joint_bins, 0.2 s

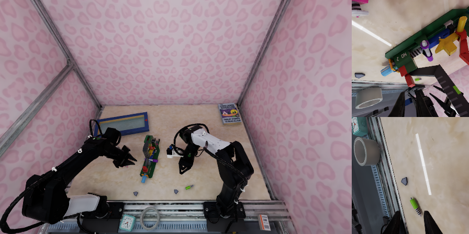R joints 30 100 69 -74 -32 -45, 172 -99 102, -46 35 -81, 81 -22 -55, 32. L joints -12 76 51 -56 34 -64, 211 162 122, -1 -57 -82, 76 -53 37, 16. Camera -114 -80 884, 64 1 -77, 0 -100 -2

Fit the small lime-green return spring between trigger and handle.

139 114 113 139 142 118 89 125 119 120 139 115 145 40
